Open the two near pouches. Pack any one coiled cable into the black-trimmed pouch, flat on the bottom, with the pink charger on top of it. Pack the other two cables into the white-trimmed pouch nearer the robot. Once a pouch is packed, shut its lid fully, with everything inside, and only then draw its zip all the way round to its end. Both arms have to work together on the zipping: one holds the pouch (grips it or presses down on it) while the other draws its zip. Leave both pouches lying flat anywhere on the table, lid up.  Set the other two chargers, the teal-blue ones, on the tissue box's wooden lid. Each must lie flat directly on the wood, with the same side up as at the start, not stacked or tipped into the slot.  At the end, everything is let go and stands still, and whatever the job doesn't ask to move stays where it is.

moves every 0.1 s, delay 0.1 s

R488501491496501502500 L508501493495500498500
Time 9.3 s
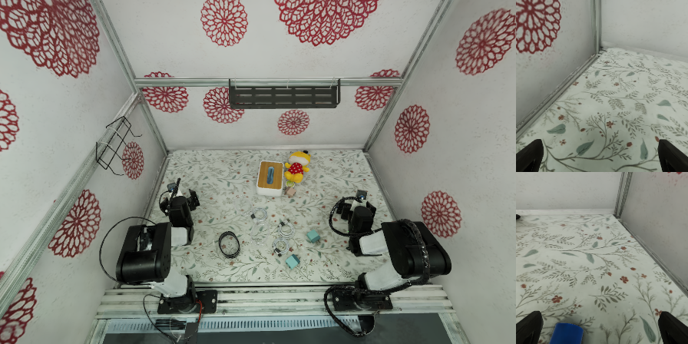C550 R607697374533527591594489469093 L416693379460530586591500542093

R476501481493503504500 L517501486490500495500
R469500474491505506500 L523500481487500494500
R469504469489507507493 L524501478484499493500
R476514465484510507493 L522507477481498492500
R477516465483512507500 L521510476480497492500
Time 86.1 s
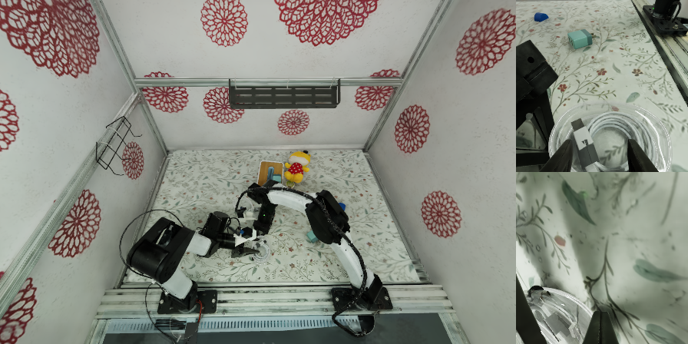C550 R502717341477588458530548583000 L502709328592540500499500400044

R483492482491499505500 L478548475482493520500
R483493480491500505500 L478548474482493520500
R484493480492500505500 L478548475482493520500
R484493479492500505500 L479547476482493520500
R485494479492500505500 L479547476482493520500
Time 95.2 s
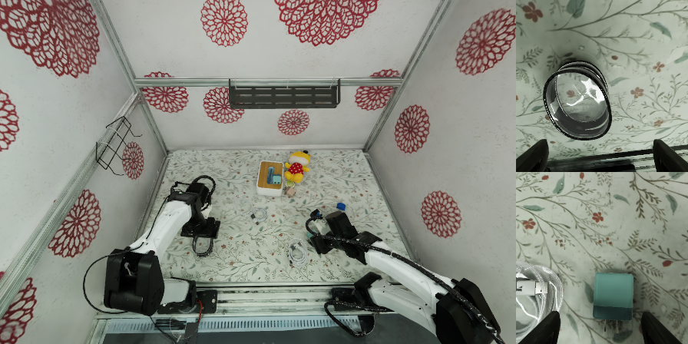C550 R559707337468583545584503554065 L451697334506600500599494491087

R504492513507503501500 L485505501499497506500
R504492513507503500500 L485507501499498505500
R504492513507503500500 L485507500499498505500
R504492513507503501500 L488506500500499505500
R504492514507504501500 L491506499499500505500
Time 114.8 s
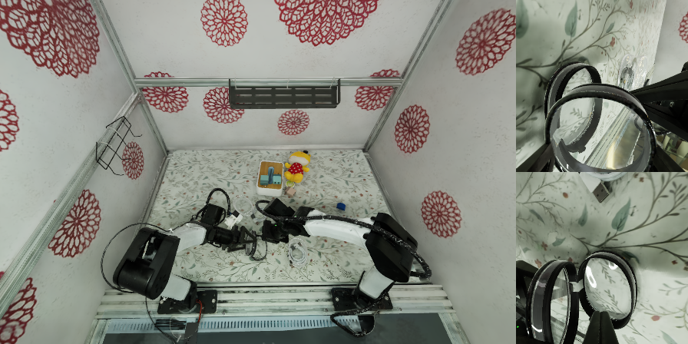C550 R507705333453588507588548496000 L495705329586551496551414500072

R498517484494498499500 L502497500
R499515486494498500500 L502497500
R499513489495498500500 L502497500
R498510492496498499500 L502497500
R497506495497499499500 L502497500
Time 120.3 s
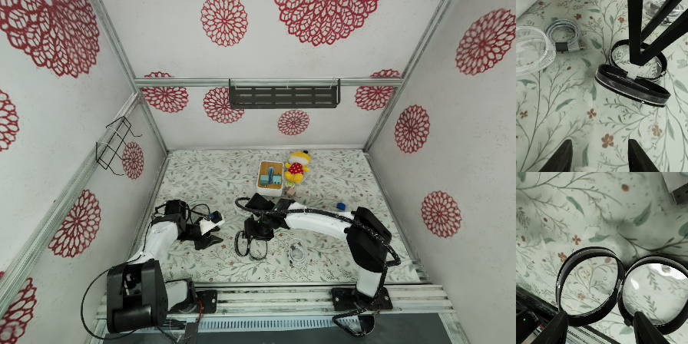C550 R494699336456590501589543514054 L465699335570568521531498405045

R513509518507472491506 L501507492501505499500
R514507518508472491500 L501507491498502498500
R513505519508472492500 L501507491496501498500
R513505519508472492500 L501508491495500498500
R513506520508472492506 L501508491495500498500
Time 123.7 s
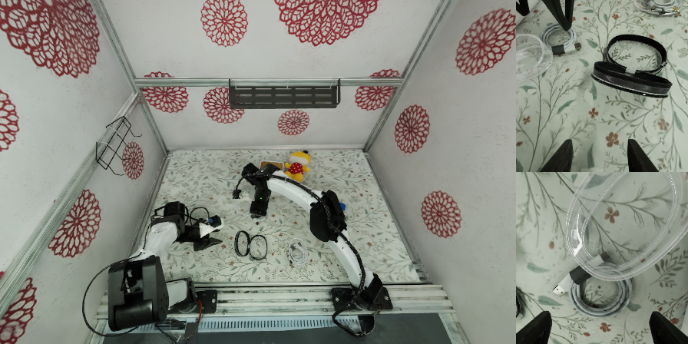C550 R502705369487599503517499599079 L465699335571567521526502403044

R503506499 L501503495497500499500
R502505498 L501503495497500499500
R500503498 L500503495497500499500
L501502495497500499500
L500502496497500499500
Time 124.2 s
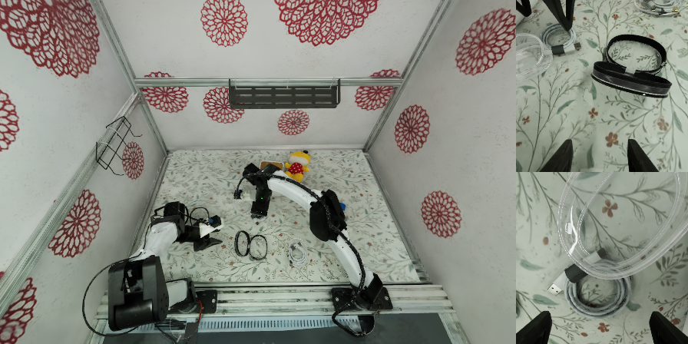C550 R503707369488599502517500599079 L465700334572567520526501403044

L500502496
L500502496
L500502496
L500502496
L500502497
L500501497
L501502497
L500501497
L500501497
R500502499 L500501497
R501505498 L500501498
R501507498499500500500 L500501498
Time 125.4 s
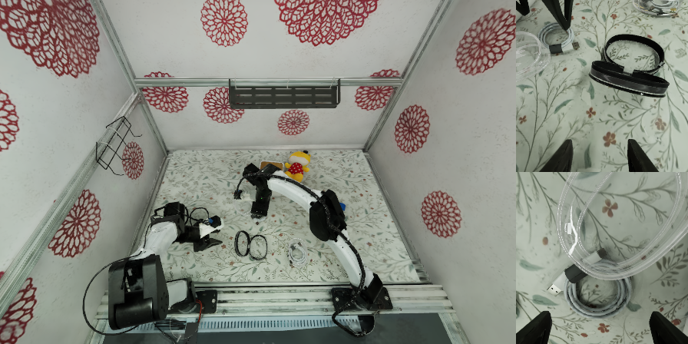C550 R503708369488599502517500599079 L465700334572567520526500403044

R501507498 L500501498
R499505499 L500501498
R499506498 L500501498
R499506498 L501501498
R498504500
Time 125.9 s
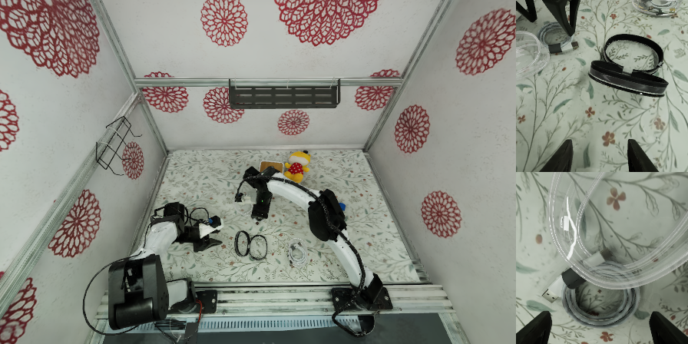C550 R504712368489599500517502599079 L465700334572567519526500403044

R498502501
R498503501
R498504500
R499504500
R499504500
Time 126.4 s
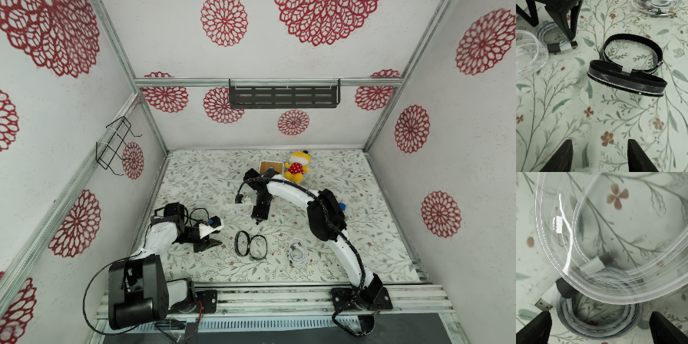C550 R504715368489599501517501599079 L465700333572567519526499403044

R498504500
R498504500
R498504500
R499505500
R499507500
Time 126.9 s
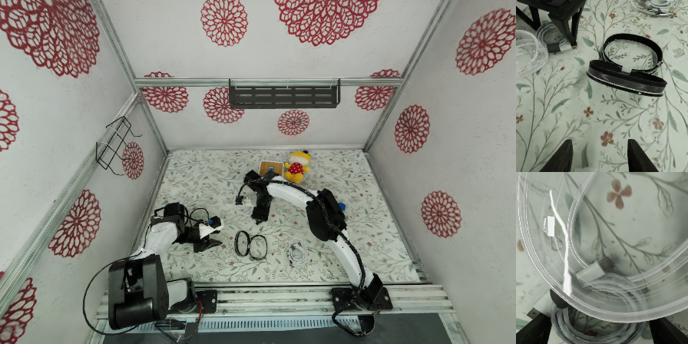C550 R504717369489599501517501599079 L465700333572567519526499403044

R499508500
R499508500
R500500500500500500500
hold
R500499500
hold
R500499500500500500473
R500499500500500500473
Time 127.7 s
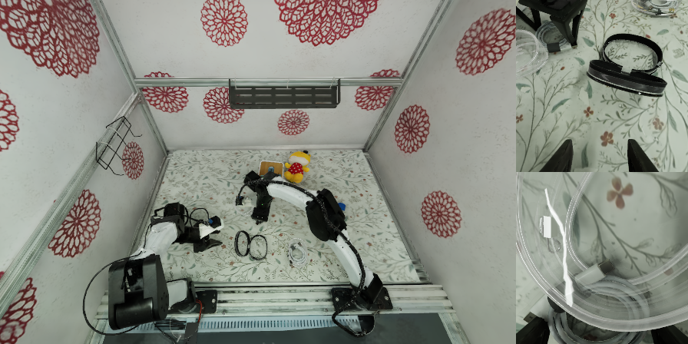C550 R504718369489599501517501599067 L465700333572567519526499404044

R500499500500500500485
R500499500500500500494
R500499499500500500494
R500499499500500500494
R500499500500500500504
hold
R500480497
R499461494
R497459481501499504500
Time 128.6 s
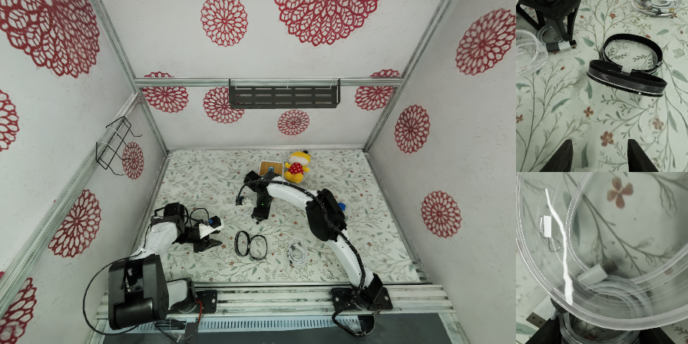C550 R504716368489599500517501599058 L465700333572567519526499404044

R495464467502497508500
R495472453502496512500
R489472465503497513500
R481472471505498517500
R479475473505498518500
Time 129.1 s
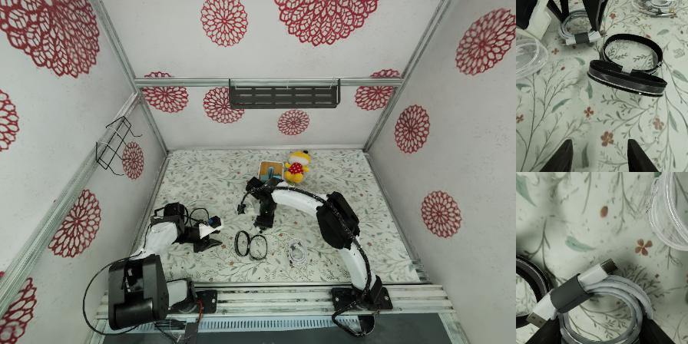C550 R506710354485599499512503599058 L465700333572567519526499404044

R483480462504498518500
R482478469504498516500
R480476471504498518500
R480477475505498518500
R484480473504498517500
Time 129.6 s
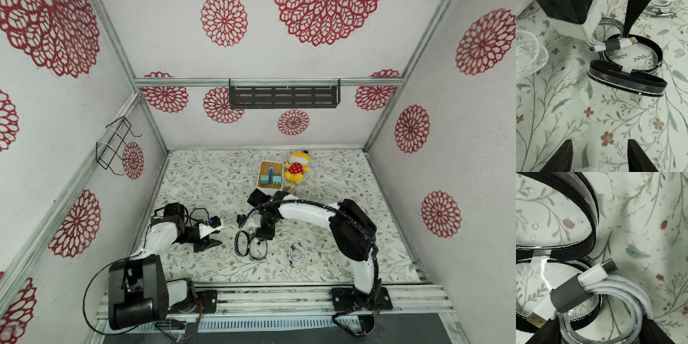C550 R505710341474597500509502600058 L465700333572567519526499404044

R483480475503498516500
R482479480503498516500
R484479488503499514500
R487483491503500512500
R488486493502500510500
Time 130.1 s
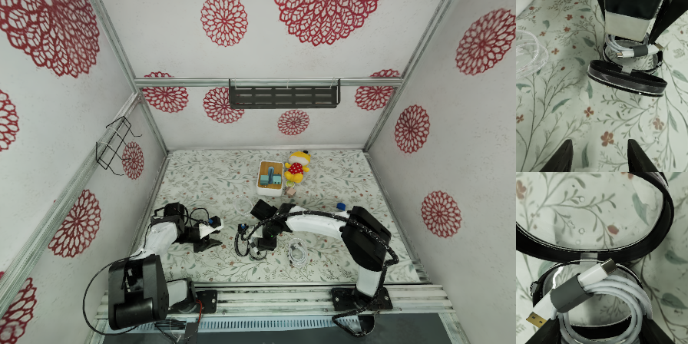C550 R503710333466594501506502600058 L465700333572567519526499404044

R490489493502500509500
R490489493502500508500
R490489493502500508500
R490488493502500508500
R491486494502500508500
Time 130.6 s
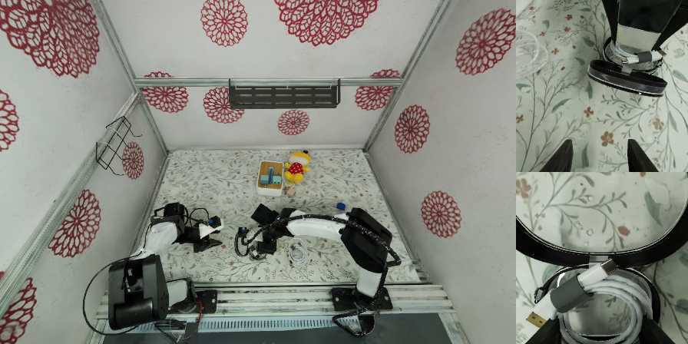C550 R503713330464593501506502600058 L465700333572567519526499404044

R491484496502500508500
R491482498502500508500
R491481499502499508500
R491482498502499507500
R492482498502499507500
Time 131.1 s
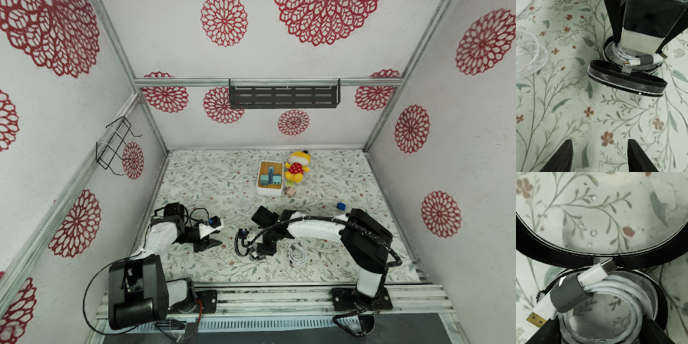C550 R503714330464593501507502600058 L465700333572567519526499404044

R492482498502499507500
R492482498502499507500
R492482498502499507500
R492482498502499507500
R493485498501499506500
R494491498500500504500
R498498498
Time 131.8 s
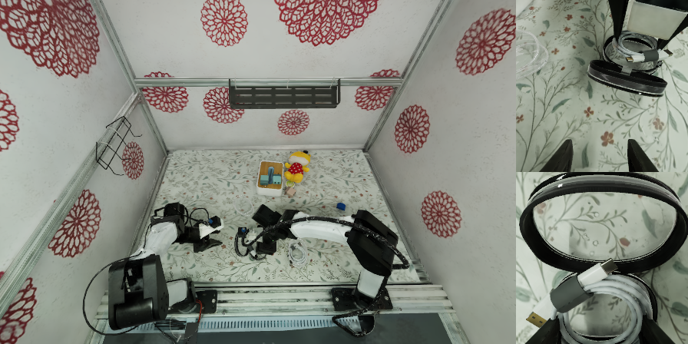C550 R501709330458591503506500600058 L465700333572567519526499404044

R500501499
R500502499
hold
hold
hold
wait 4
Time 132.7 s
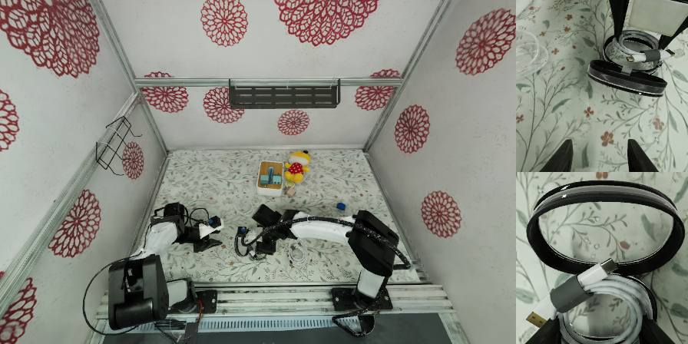C550 R501709329458591502506501600058 L465700333572567519526499404044

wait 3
R502503502501501500500
R503505504
R503505506502502500500
R503505507502503500500
R504506507502503500500
R505506507502503499500
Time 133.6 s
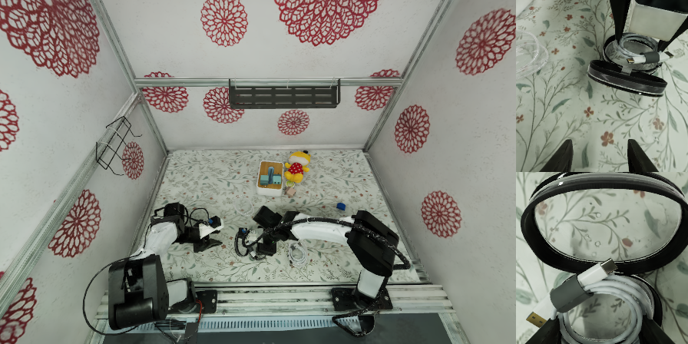C550 R501711329457590502507501600058 L465700333572567519526499404044

R506505507502501499500
R506505506
R506506505
R507507504502500500500
R506506505
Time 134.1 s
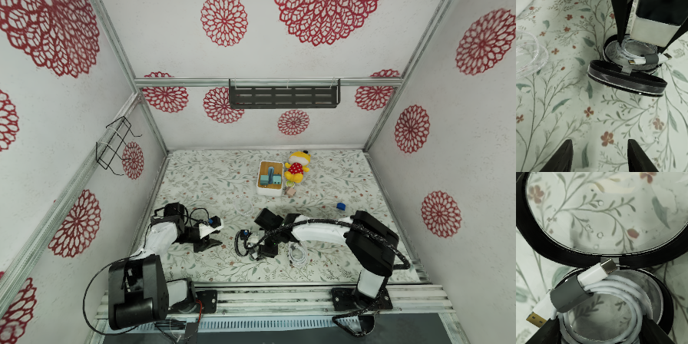C550 R503714328458591502507501600058 L465700333572567519526499404044

R505506506
R504505507502500500500
R504503507
R500500500500500500500
hold
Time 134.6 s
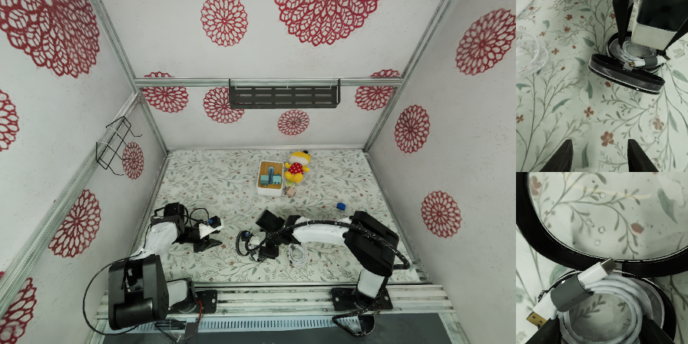C550 R504715328457590502507501600058 L465700333572567519526499404044

hold
R501500502
R501500506
R501499509
R500499509500500500514
R500499507500500500509
R499499507500500500505
R499499506
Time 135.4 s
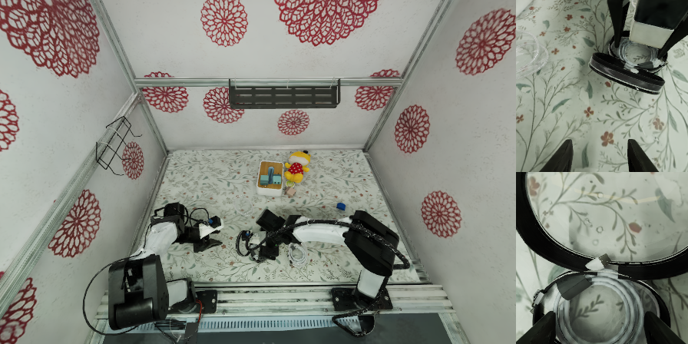C550 R504715328457590502508501600067 L465700333572567519526499404044

R499499506
R499499506
R499500506
R499500506
R500500505
R500488504
R500476504
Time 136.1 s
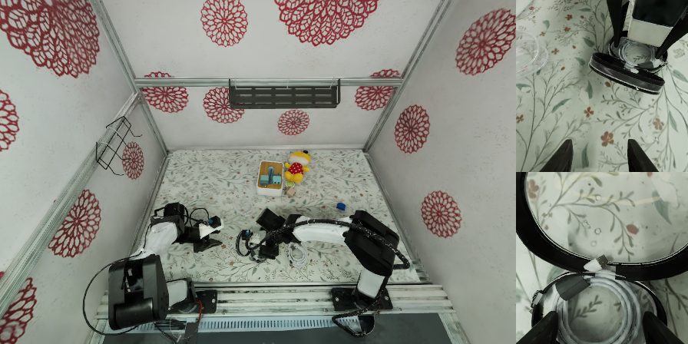C550 R504715329457590502508502600067 L465700333572567519526499404044

R505466512501502499500
R512459519501504500500
R522467528501507500500
R528478533501508499500
R531489534500508498500
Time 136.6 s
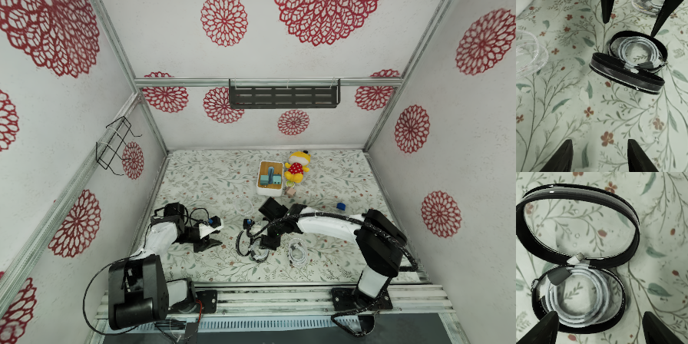C550 R507704337456590506515501599067 L465700333572567519526499404044

R522494523500505498500
R519492524500504499500
R519490527501505500500
R523490533501507500500
R519493526501505500500
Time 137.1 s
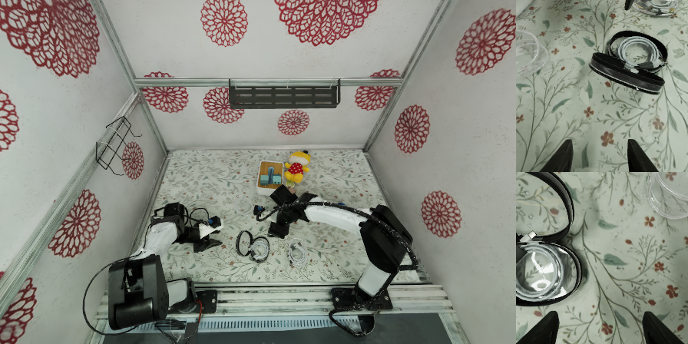C550 R517703349458590510526501597067 L465700333572567519526499404044

R519495525500505500494
R520496527500505499494
R523496533500507499500
R518498527500505499500
R519501525499505499500
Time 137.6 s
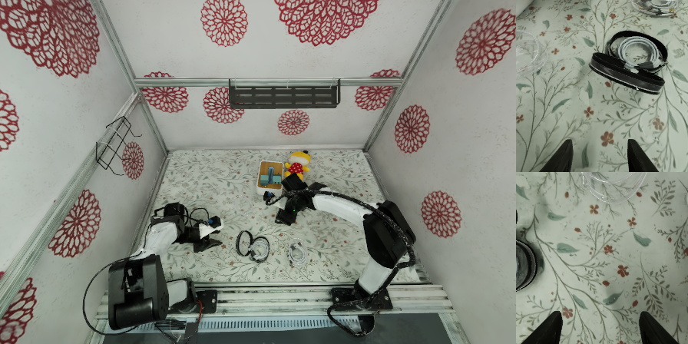C550 R525700361459590516537500593062 L465700333572567519526499404044

R521501526498505498500
R524500533498507499500
R520500526499506499500
R519501525499506499500
R519502526498506498500
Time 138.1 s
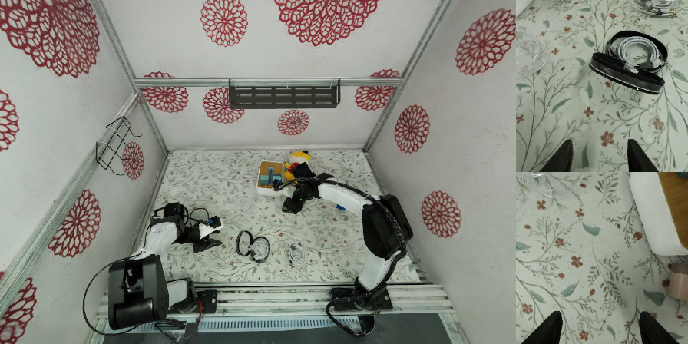C550 R533700372461590520546500589062 L465700333572567519526499404044

R521502535498507498500
R518503527499506498500
R518505526498506498495
R515506525498506498495
R514506530499506498500
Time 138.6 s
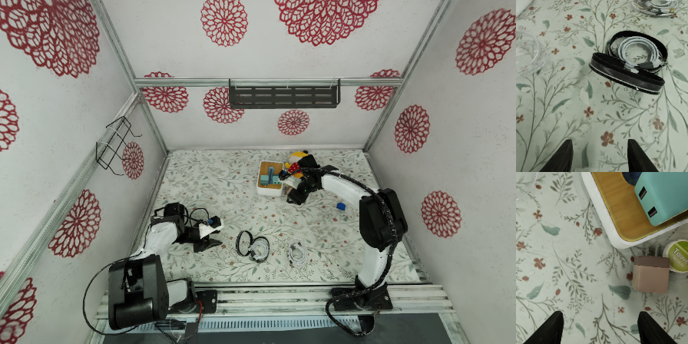C550 R538700383463590523553500585057 L465700333572567519526499404044

R515506528499507498500
R514506518498505498500
R511508514498504498500
R509510511498504498500
R508511512498504498500
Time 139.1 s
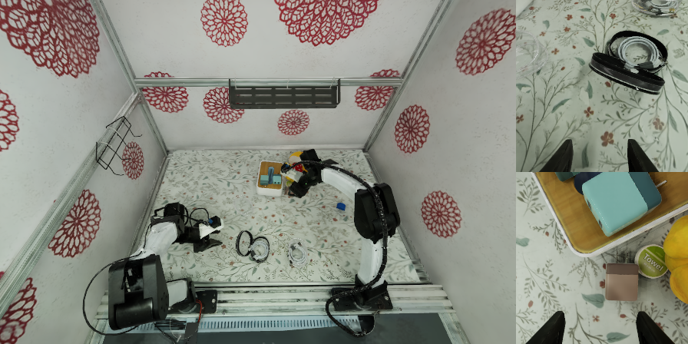C550 R542701391464590525557500582057 L465700333572567519526499404044

R508511511498504498500
R508509512499504498500
R508508512499504498500
R508508512500504498500
R508508512500504498500
